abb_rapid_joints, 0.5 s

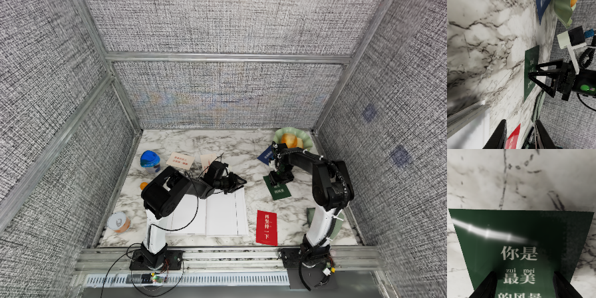R joints 9 111 73 -52 -1 -6, 339 -253 15, 0 0 -100, 25 -97 0, 56. L joints -38 114 52 31 34 -72, 314 -63 57, 20 -88 -43, 12 -41 90, 29. Camera -141 52 868, 64 -2 -77, -2 -100 2
T_ROB_R: MoveAbsJ [9.0,110.6,72.7,-51.9,-0.6,-6.3], vmax, fine, tool0;
T_ROB_R: g_MoveTo 55.7;
T_ROB_L: MoveAbsJ [-37.5,114.1,51.6,31.2,34.5,-72.5], vmax, fine, tool0;
T_ROB_L: g_MoveTo 28.5;

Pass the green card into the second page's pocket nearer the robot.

T_ROB_R: MoveAbsJ [9.6,108.3,75.0,-56.3,-0.2,-5.9], vmax, fine, tool0;
T_ROB_R: g_MoveTo 75.9;
T_ROB_L: MoveAbsJ [-40.8,120.7,59.4,34.0,30.4,-75.3], vmax, fine, tool0;
T_ROB_L: g_MoveTo 27.8;
